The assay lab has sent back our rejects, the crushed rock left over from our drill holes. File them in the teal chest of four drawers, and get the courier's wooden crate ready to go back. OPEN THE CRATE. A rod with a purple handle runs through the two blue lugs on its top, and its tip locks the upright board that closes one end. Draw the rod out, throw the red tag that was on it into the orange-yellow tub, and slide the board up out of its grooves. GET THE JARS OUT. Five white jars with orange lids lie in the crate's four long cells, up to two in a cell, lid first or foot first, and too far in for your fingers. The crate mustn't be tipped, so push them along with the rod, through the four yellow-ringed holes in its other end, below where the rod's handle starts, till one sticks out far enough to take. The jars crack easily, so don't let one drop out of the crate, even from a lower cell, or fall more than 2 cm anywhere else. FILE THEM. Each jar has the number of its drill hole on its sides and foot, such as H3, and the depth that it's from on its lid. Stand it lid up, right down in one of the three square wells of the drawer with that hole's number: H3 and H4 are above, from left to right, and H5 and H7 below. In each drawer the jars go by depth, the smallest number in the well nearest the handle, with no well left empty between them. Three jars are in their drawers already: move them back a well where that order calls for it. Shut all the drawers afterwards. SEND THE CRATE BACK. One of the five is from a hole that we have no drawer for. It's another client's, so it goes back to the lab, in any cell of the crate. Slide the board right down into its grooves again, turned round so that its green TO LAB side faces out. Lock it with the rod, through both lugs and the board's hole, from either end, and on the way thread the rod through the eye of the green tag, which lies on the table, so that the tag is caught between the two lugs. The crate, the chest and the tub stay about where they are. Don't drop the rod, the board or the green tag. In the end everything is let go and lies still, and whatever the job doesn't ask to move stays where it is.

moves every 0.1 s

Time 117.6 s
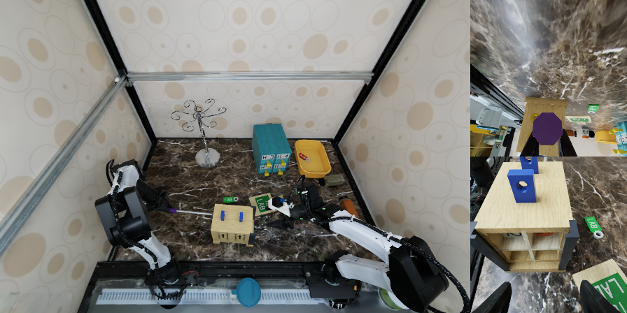C550 R535693329414551504507504600066 L435694336554583487507511599017

hold
hold
hold
L501501499
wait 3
L507500500
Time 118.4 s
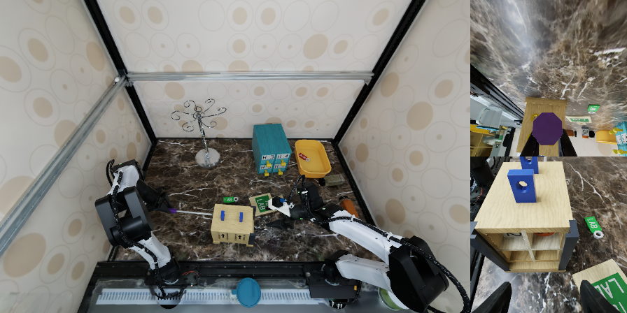C550 R535693329414551504507504600066 L435694336554583487507511599017

L509500499
L509499499
L505498500
L504496500
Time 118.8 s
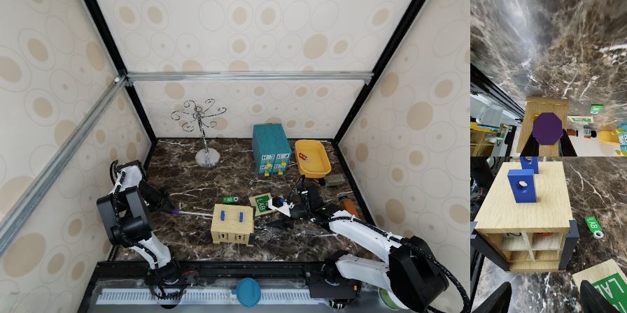C550 R535693329414551504507504600066 L437695335555582485508512599017

L505496499
L506495499
L507495500
L505496501
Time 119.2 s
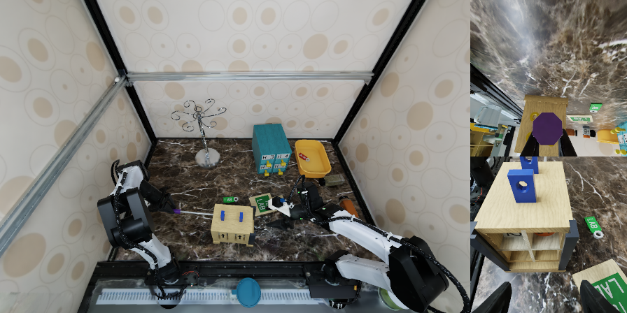C550 R535693329414551504507504600066 L439694336555583486508512599017

L505497501
L504498500
L505499500
L505499499
